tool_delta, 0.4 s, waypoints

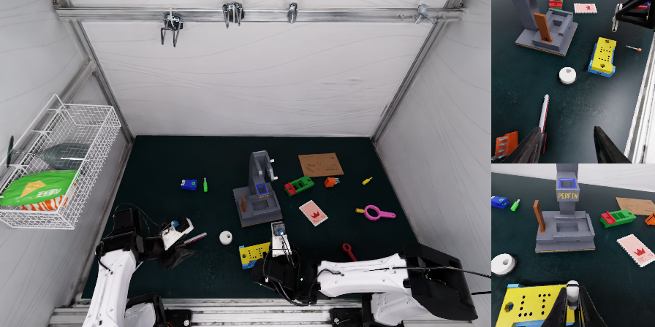R 99 770 325, -11 49 86, 99 -5 15, 11. L -171 754 309, 67 65 37, 49 0 -87, 59. Camera 877, 1 77 64, 100 -1 0

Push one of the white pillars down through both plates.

R498493488505520504489 L500500500500500500501
